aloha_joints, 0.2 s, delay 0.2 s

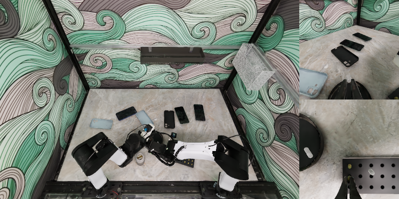R joints 66 102 58 -42 25 84, 190 -53 40, 43 -12 -90, -31 -95 -2, 4. L joints -43 97 18 66 0 0, 283 33 116, 71 -67 -22, -69 -72 -1, 9. Camera -135 62 908, 64 0 -77, 0 -100 0
[-0.750, 1.689, 0.308, 1.151, 0.003, 0.003, 0.10, 1.158, 1.785, 1.006, -0.736, 0.441, 1.468, 0.04]

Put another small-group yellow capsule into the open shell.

[-0.750, 1.689, 0.308, 1.151, 0.003, 0.003, 0.07, 1.127, 1.503, 0.918, -0.640, 0.362, 1.062, 0.03]
